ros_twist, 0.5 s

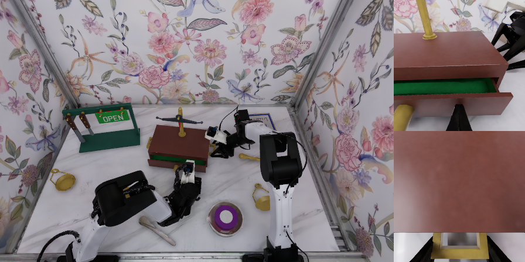R 447 -130 31, 10 70 -70, 99 -14 0, 56. L 341 -34 37, 97 -15 -21, -16 -99 -1, 0. Camera -144 -53 865, 64 0 -77, -1 -100 0

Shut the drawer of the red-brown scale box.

right_twist: {linear: {x: 0.000, y: 0.000, z: 0.000}, angular: {x: 0.00, y: 0.00, z: 0.00}}
right_gripper: {position: 0.050}
left_twist: {linear: {x: 0.031, y: -0.004, z: 0.000}, angular: {x: -0.01, y: -0.02, z: 0.05}}
left_gripper: {position: 0.000}
